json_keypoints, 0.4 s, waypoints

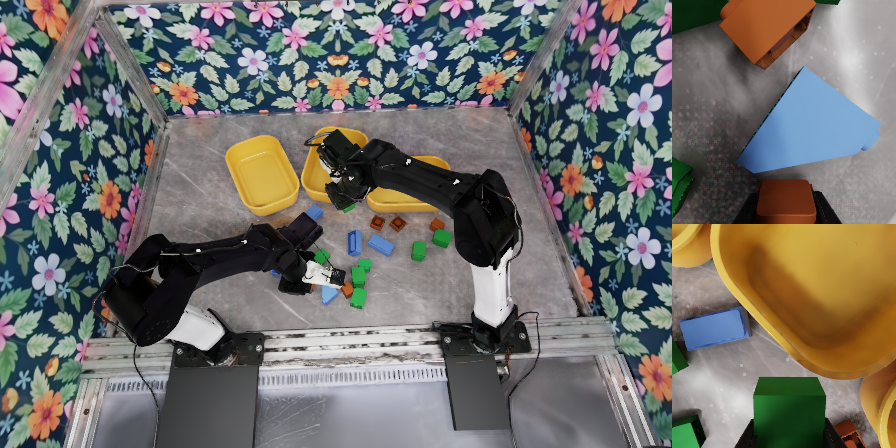R 344 7 111, 29 18 -94, 52 -86 0, 31. L 148 100 26, -5 -27 -96, -97 26 -3, 29. Camera -156 36 896, 48 -1 -88, -4 -100 -1
{"right": {"points": [309.5, -14.2, 223.6, 330.8, 29.0, 110.8, 357.2, -14.7, 110.6]}, "left": {"points": [153.3, 133.1, 141.3, 124.1, 106.7, 25.3, 171.3, 93.9, 26.7]}}

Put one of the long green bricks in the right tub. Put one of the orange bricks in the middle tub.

{"right": {"points": [365.7, -112.5, 230.6, 410.3, -83.7, 122.5, 420.6, -100.8, 124.1]}, "left": {"points": [268.1, 106.0, 201.6, 274.8, 57.7, 91.5, 294.5, 60.7, 93.2]}}
